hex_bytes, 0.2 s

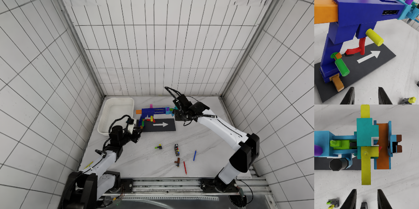R 149 667 470, -5 85 52, 100 4 3, 26. L -113 748 419, 61 36 70, 79 -26 -56, 26. Camera 893, 0 76 65, 100 0 0

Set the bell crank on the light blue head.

800800800800800800B667608F086769B815910B72
